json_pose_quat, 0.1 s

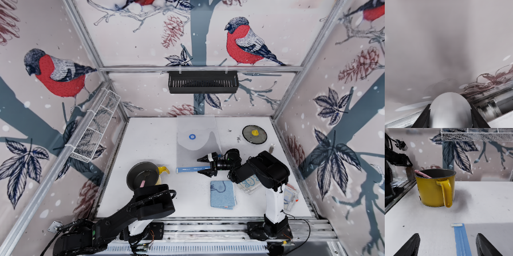R 284 23 114, -3 100 -1, 100 3 -2, 62. L -3 579 112, 30 82 -48, 94 -34 1, 42. Camera -98 64 897, 64 0 -77, -1 -100 0
{"right": {"position": [0.284, 0.023, 0.114], "rotation": [0.509, -0.501, -0.505, -0.485], "gripper": 0.062}, "left": {"position": [-0.003, 0.579, 0.112], "rotation": [0.288, -0.702, -0.498, -0.420], "gripper": 0.042}}

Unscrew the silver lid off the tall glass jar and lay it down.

{"right": {"rotation": [0.509, -0.501, -0.505, -0.484], "gripper": 0.091}, "left": {"position": [0.001, 0.570, 0.114], "rotation": [0.268, -0.705, -0.503, -0.422], "gripper": 0.000}}
